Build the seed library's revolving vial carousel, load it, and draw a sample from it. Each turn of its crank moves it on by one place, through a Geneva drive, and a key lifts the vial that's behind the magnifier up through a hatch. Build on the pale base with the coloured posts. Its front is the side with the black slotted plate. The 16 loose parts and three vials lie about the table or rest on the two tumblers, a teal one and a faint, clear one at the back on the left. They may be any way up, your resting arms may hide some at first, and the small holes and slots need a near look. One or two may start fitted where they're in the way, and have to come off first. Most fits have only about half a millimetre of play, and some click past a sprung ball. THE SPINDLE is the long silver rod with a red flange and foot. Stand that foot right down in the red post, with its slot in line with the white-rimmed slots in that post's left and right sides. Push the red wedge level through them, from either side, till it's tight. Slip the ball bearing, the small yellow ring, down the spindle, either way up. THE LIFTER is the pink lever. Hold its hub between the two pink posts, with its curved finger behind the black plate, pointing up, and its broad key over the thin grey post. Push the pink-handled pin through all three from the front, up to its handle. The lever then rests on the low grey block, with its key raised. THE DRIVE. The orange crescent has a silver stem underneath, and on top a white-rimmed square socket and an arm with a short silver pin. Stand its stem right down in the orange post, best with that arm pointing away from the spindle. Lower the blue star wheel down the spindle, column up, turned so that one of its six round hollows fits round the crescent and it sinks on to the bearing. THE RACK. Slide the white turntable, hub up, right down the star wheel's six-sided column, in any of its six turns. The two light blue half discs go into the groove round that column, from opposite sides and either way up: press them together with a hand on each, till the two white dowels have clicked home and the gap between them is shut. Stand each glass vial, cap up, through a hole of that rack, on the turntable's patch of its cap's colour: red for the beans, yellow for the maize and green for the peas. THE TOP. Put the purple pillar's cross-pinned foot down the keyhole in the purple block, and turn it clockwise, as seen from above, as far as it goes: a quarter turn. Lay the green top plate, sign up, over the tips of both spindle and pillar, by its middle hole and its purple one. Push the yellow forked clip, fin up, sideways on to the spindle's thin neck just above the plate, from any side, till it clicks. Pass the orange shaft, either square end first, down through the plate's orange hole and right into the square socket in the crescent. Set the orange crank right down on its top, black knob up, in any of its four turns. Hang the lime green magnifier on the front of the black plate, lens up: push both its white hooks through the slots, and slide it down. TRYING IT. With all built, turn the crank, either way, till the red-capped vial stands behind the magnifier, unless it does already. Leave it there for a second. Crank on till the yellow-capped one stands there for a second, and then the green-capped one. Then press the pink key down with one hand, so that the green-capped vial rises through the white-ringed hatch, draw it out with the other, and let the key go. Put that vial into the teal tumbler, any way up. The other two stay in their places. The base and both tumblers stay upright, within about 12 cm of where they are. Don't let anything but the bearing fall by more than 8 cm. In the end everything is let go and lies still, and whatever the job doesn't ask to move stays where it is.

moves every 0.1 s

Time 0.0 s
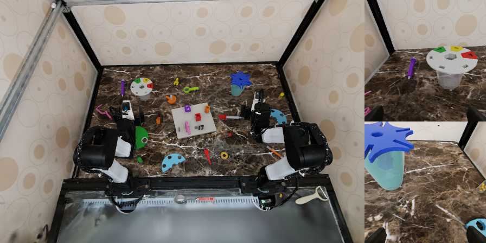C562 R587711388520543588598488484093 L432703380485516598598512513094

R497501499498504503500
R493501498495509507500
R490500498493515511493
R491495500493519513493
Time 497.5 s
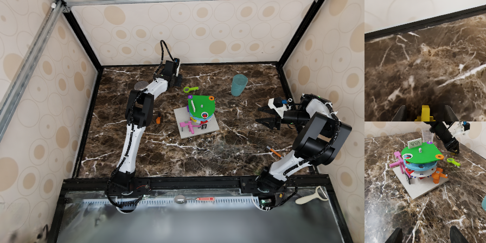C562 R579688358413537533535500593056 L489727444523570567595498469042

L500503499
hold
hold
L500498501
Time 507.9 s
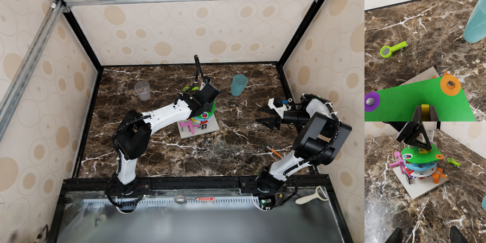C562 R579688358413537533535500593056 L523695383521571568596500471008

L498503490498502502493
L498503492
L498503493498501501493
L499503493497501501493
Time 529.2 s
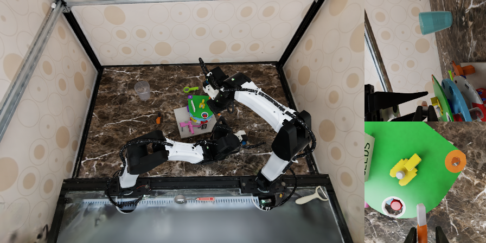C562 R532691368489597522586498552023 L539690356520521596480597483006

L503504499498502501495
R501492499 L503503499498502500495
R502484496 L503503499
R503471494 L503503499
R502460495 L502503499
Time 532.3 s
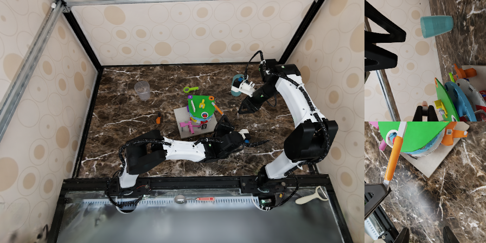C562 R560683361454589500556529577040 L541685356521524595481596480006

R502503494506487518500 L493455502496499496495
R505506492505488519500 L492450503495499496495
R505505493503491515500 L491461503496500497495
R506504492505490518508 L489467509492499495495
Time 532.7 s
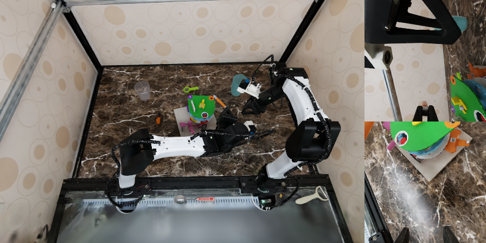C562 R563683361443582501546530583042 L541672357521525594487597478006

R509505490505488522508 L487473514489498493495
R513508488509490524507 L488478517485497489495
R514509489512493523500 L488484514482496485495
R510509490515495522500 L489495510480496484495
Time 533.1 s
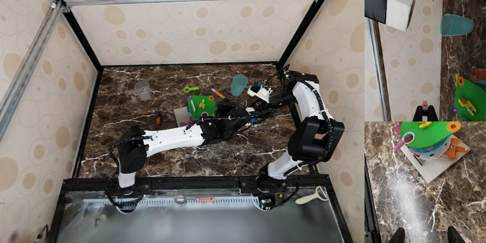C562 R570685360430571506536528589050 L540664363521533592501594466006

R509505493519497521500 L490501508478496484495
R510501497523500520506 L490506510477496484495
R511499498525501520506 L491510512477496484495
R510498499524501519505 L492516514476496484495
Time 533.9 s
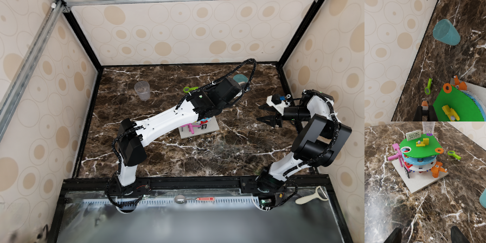C562 R580687359416545531534498594058 L535662374528556578539567437006

R496502497502501510500 L498512513477497482495
R495502496498501510500 L498512513477497482495
R495503496497501509500 L498512512477497482495
R495503496496501509500 L498512511477497482495
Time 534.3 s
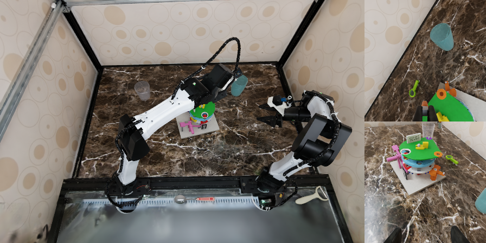C562 R580686360415542532533494594058 L534663381536564568555545430006

R496504495495502509500 L499511511477497482495
R496503495494502508500 L499510511477497481495
R497501496496501505500 L499509511477498481495
R498499498498500503500 L500508506477498482495
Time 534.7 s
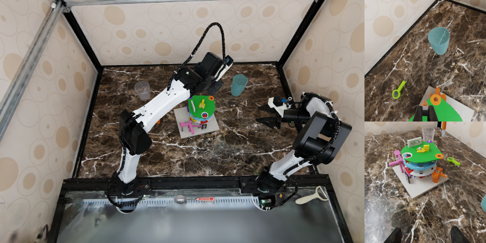C562 R579687359413538532534500594058 L532664387544568558566520427006

L502505502478498482495
L504512496483500487495
L504519493489501492495
L504524493493502497495
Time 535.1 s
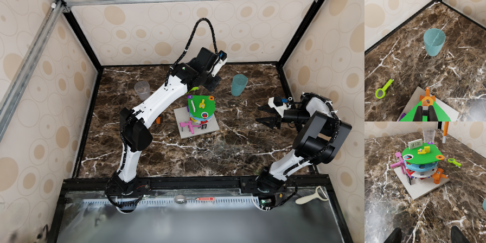C562 R579687358413537531534501594058 L532667388550571550570502428006

L503522494496503498495
L503506497499503497495
L503500498501502496495
L501498498502502496495
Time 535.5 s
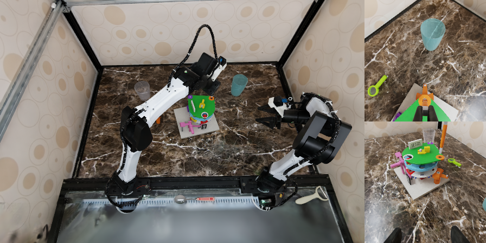C562 R579687358413537531534501594058 L533673388550572548569500428006

L500502497501502497495
L499500496501502497495
L500495497502502496495
L500492497502502496495
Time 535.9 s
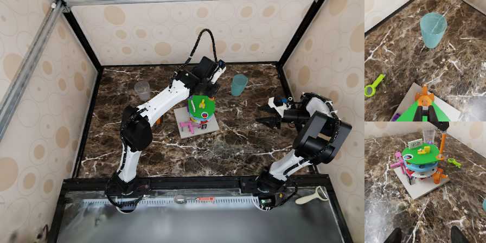C562 R579687358413537532534501594058 L533678388549573547569499428006

L499488496502502496495
L499485496502502496495
L498486496502502496495
L498486496502502497495
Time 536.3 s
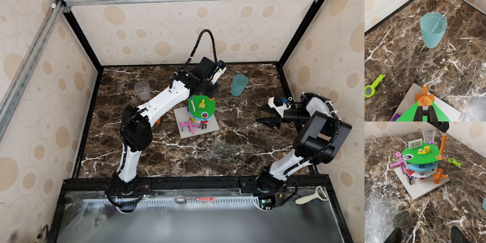C562 R579687358413537531534501594058 L533678388550573547569499428006

L498486495502502497495
L499486496502502497495
L499490498501501498495
L499497499
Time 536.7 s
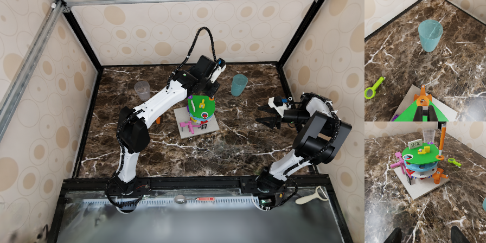C562 R579687358413537531534501594058 L533674387553570548569498427006

L499504501
L500505501
L500505500
L500504500
L500504500
L500504500
L500504500
L500504500
L500504500
L500504500
L500504500
L500504500
L500504500
L500504500
L500504500
L500503500
L499505500502499500495
L497506501504498499495
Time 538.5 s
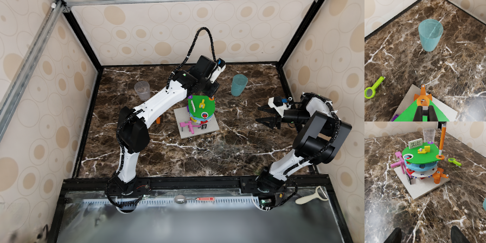C562 R579687358413537531534501594058 L533676387552571547569498427006

L497504501504498499495
L498490501505498498495
L498489500504499499495
L499486500504499498495
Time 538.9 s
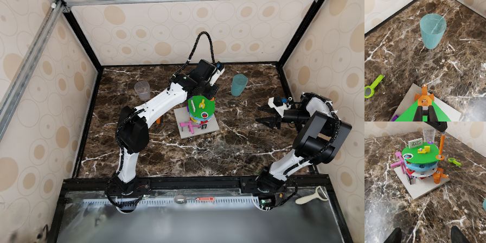C562 R579687358413537531534501594058 L533679387552571548569499428006

L499486500504499498495
L499486500504499498495
L499485500503499498495
L498485500503499498495
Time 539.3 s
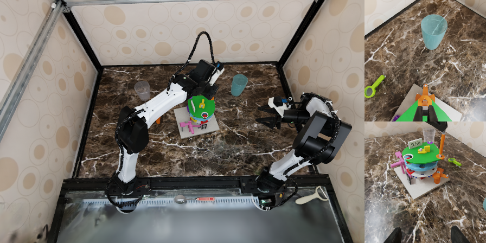C562 R579687358413537531534501594058 L532678388551570550570500428006

L499488500502499498495
L499492500
L500497500
hold
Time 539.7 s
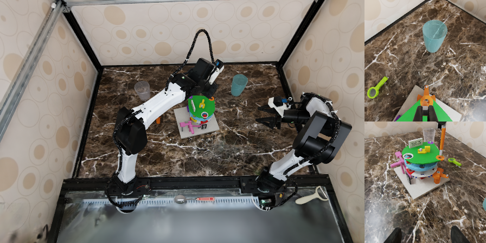C562 R579687358413537531534501594058 L532675388552568551570500429006

hold
L502501500
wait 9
L502501500
L502501499
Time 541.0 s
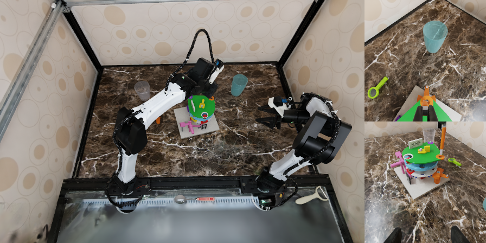C562 R579687358413537531534501594058 L532675388552568552571500429006

L502502499
L502503499500501500495
L502503499
L502503499
L502504500
L502505500
L502506501500501501495
L502508501
L502510501499501502495
L502511501
L502511501
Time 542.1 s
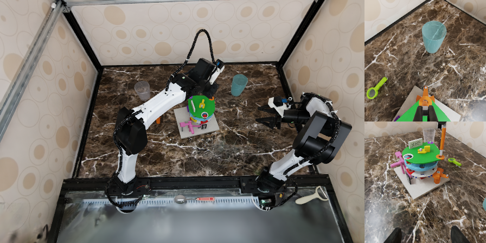C562 R579687358413537531534501594058 L532675388552568551570500429006

L502510501
L502509501
L502509501
L501508501
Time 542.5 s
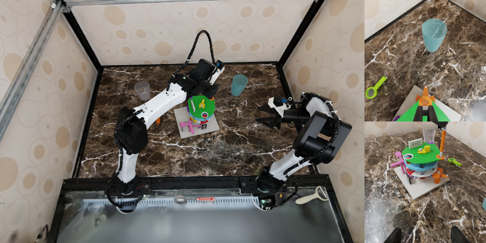C562 R579687358413537531534501594058 L532676388552569551570500429006

L501504500
hold
hold
hold
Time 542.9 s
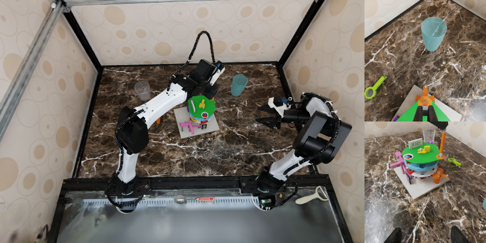C562 R579687358413538531534501594058 L533677388551569550570500428006

hold
hold
L500503500
L499505500500499499495
L499507500
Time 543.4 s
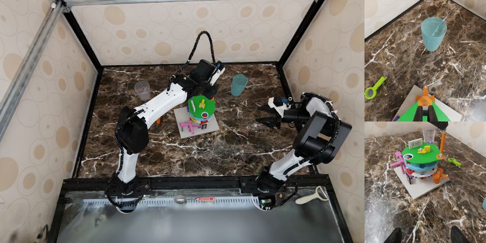C562 R579687358413538531534501594058 L533678388551569550570500428006

L499509500500499498495
L499508500
L499506500
L499503500501499498495
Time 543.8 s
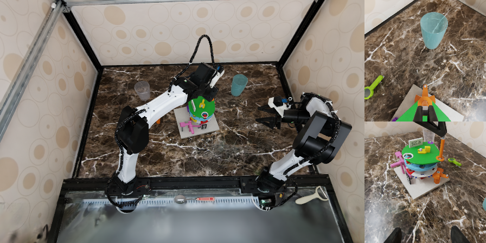C562 R579687358413538531534501594058 L533682388551570550570500428006

L499503500501499498495
L498504500501498498495
L498504500501498498495
L498501500
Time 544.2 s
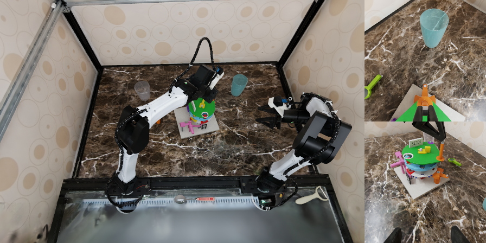C562 R579687358413538531534501594058 L533685388551570550570500428006

L499501500
L499501500501499497495
L499502500501499497495
L499503500
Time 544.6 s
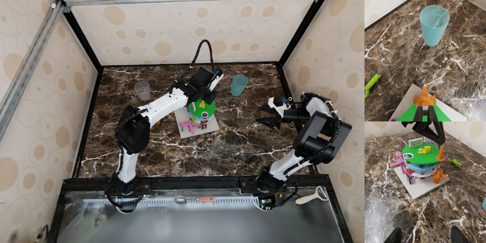C562 R579687358413538531534501594058 L533687388551570550570500428006

L499501501501499498495
L499501501
L499502501
L499505501
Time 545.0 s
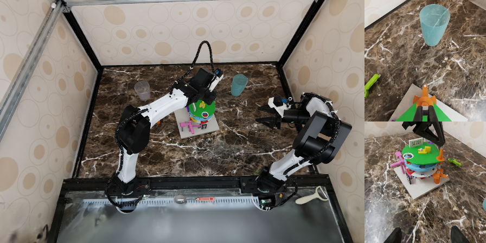C562 R579687358413538531534501594058 L533688388552570550570500428006

L499506500
L499506501
L499507501
L499507501
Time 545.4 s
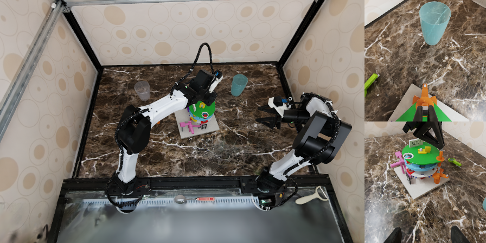C562 R579687358413538531534501594058 L533690388552569550569500428006

L499505501
L499503501
L499501501
L499501501
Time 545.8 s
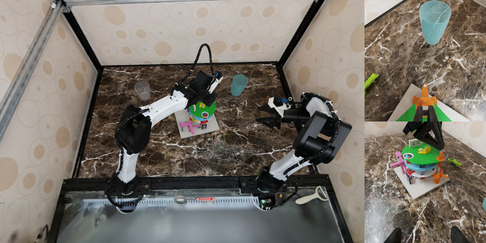C562 R579687358413538531534501594058 L533691388552569550569500428006

L499501501
hold
hold
L499498501
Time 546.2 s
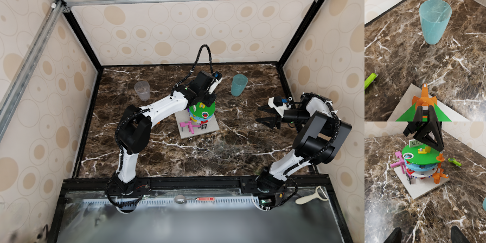C562 R579687358413538531534501594058 L533692388552569550570500428006

L499498500
L499498500
L499497500
L499497500
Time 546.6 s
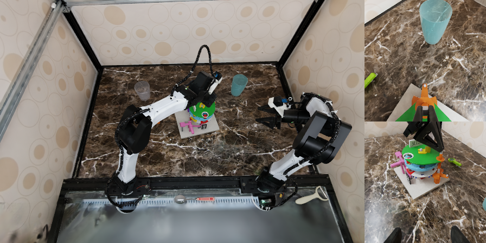C562 R579687358413538531534501594058 L533692388552569550570500429006

L499497500
L500497500
L500497500
L500497499
L500497500
L500497500
L499497500
L500497500
L500497499
L500497499
L500497500
L499498500
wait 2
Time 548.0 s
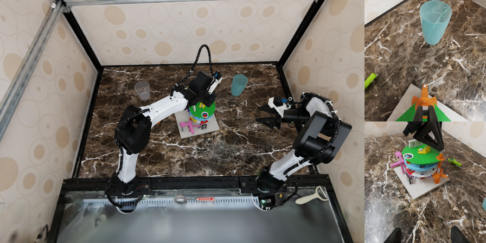C562 R579687358413538531534501594058 L533692387552569551570500429006

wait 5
L499502500
L499503500
L499504500
L500505500
L500506500
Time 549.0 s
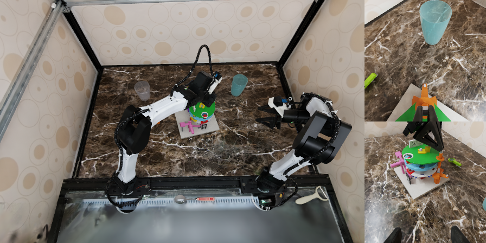C562 R579687358413538531534501594058 L533692387552569551570500429006

L500507500
L500508500
L500509500
L500510500
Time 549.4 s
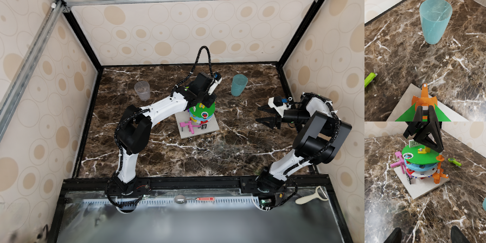C562 R579687358413538531534501594058 L533693387552568551570500429006

L500508501
L500507501
L501507500
L501507500
